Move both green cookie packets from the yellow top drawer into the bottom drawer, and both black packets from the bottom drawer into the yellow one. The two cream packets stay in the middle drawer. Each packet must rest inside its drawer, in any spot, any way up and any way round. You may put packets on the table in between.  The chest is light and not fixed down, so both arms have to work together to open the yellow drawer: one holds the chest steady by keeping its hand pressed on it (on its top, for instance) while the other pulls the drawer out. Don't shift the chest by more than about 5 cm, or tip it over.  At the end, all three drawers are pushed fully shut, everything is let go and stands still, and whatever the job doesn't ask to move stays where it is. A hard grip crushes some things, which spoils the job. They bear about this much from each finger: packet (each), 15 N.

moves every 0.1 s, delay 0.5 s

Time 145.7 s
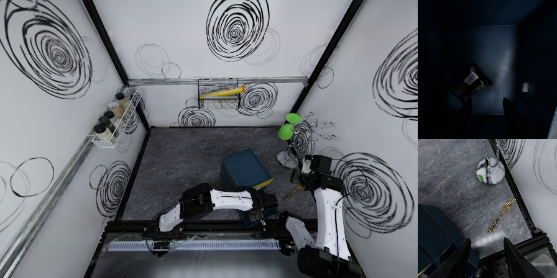C550 R615679331518587547593500463056 L560719303519598511535503407052

L513487526525493490492
L512490520520494492492
L510495515515495494492
L506503509509496496492
L503509505506498498492
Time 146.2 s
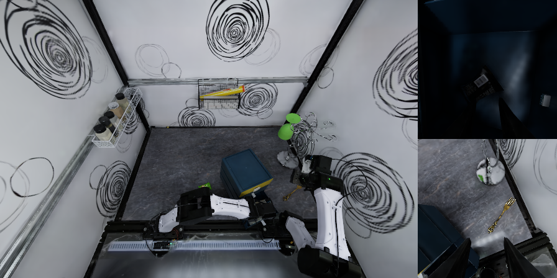C550 R615679331518587547593500463056 L560720307524590535543523412038

L502512502503499500492
L501513501502499500492
L502513500502499500492
L501513500502499500493
L503513496499500499494
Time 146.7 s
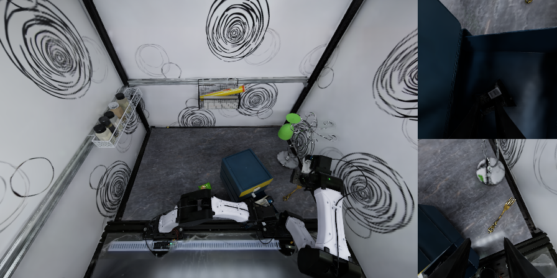C550 R615679331518587547593500463056 L563716313529580553549535420024

L503511492495500498495
L505510489492501498495
L506510486490501497495
L506509484489502497500
L506508482488502497500
